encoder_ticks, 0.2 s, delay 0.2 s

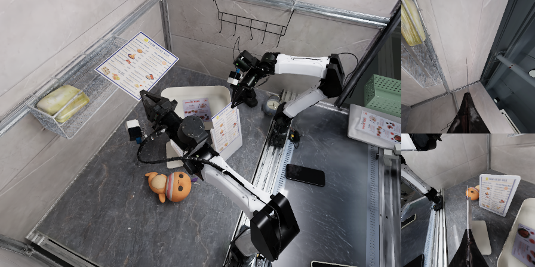R joints -1 61 49 -47 -66 -40, 224 -157 248, 23 91 -35, 90 -34 -28, 1. L joints -25 80 66 36 -7 -83, 412 129 487, 88 -29 38, -38 7 92, 0. Camera 75 510 955, 24 -55 -80, -92 -40 0
2035,2746,2606,1513,1301,1596,1,1760,2956,2796,2460,1970,1100,0

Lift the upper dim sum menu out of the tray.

2040,2727,2561,1546,1310,1598,0,1760,2956,2796,2460,1970,1100,0
